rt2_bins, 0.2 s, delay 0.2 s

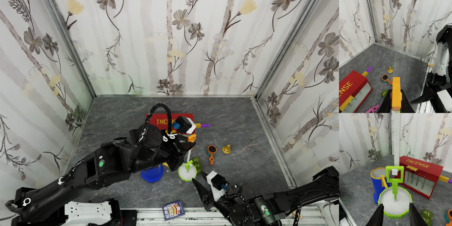R 88 -41 264, 77 62 -14, 63 -78 0, 35. L 140 3 423, 45 -82 -35, -87 -48 2, 12. Camera -123 75 891, 63 -2 -77, -1 -100 1

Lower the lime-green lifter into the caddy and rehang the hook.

0 128 128 128 128 128 128 158 136 144 129 129 127 124 255
